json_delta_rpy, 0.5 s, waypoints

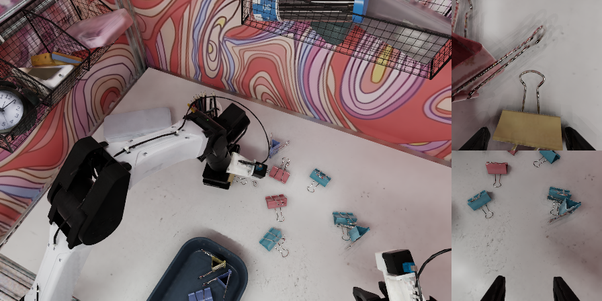R 291 -225 152, 51 36 -78, 57 -82 -1, 43. L 466 134 20, 18 -14 -97, -98 -13 -16, 66. Camera 135 -10 722, 48 21 -85, 40 -92 0

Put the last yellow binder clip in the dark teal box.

{"right": {"position": {"x": -0.1, "y": 0.0, "z": -0.1}}, "left": {"position": {"x": 0.5, "y": 0.6, "z": 4.8}, "rotation": {"roll": 0.1, "pitch": -0.1, "yaw": 0.3}, "grip": 0.41}}
